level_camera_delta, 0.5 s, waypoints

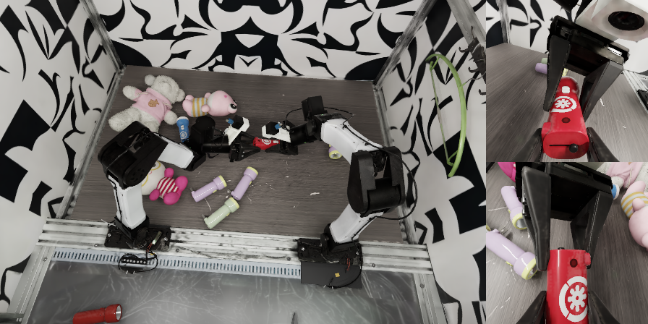R 102 791 490, -78 62 9, -3 -18 98, 36. L 57 788 486, 98 15 10, 13 -20 -97, 36. Camera 918, 2 88 47, 100 -2 0

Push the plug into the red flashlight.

R500502500500500499482 L498495502501499499540
